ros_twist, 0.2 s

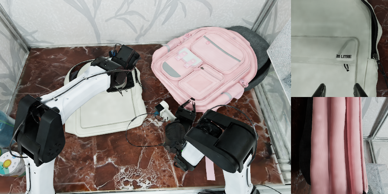R 331 -201 110, 87 -50 -3, 4 2 100, 40. L 438 71 107, 45 7 -89, 19 -98 2, 35. Camera -7 -26 789, 48 0 -87, -4 -100 -2

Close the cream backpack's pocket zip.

right_twist: {linear: {x: 0.000, y: -0.001, z: 0.002}, angular: {x: 0.00, y: 0.00, z: 0.03}}
right_gripper: {position: 0.000}
left_twist: {linear: {x: 0.002, y: -0.001, z: 0.000}, angular: {x: 0.00, y: 0.01, z: -0.02}}
left_gripper: {position: 0.034}
